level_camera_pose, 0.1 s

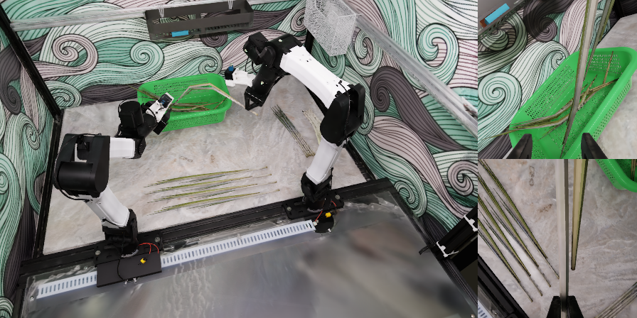R 34 666 805, -35 93 13, 37 1 93, 6. L -260 719 864, 32 16 94, 75 57 -35, 41. Camera 929, 0 75 66, 100 0 0
R509666451465593513537501593006 L435680466532516594575557465041

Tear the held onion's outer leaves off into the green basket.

R508664451462591515538501592005 L438681467529517594576556466042
